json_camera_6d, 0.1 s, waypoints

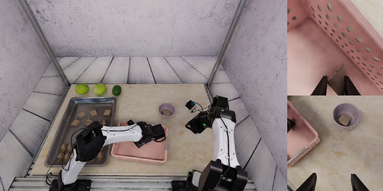R 249 145 802, -35 23 91, 78 -47 42, 55. L -22 248 919, -17 21 96, 76 -59 26, 24. Camera 887, -2 -67 -74
{"right": {"position": [0.249, 0.145, 0.802], "rotation": [-0.525, -0.851, 0.013, 0.776, -0.473, 0.417], "gripper": 0.055}, "left": {"position": [-0.022, 0.248, 0.919], "rotation": [-0.627, -0.777, 0.060, 0.760, -0.594, 0.264], "gripper": 0.024}}

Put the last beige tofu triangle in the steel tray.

{"right": {"position": [0.249, 0.145, 0.802], "rotation": [-0.526, -0.850, 0.015, 0.776, -0.473, 0.417], "gripper": 0.055}, "left": {"position": [-0.017, 0.228, 0.902], "rotation": [-0.663, -0.747, 0.051, 0.741, -0.644, 0.189], "gripper": 0.022}}
